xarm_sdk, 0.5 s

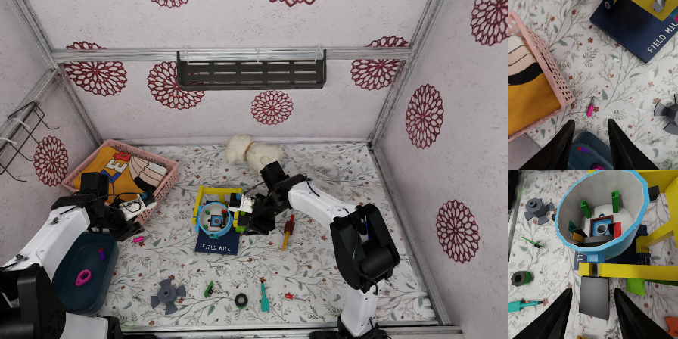R 316 -41 111, 0 60 -80, 100 -5 -4, 55. L 312 292 130, 36 -25 -90, -81 -56 -17, 45. Camera -136 -55 900, 65 -1 -76, -2 -100 0
right.set_servo_cartesian([316.1, -41.2, 111.2, -177.0, -37.0, 85.3])
right.set_gripper_position(540)
left.set_servo_cartesian([312.0, 292.5, 130.4, -169.1, -23.6, -60.1])
left.set_gripper_position(435)

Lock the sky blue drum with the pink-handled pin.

right.set_servo_cartesian([324.9, -33.2, 133.5, -203.1, -51.8, 105.3])
right.set_gripper_position(547)
left.set_servo_cartesian([312.6, 331.6, 77.1, -171.5, -9.9, -71.0])
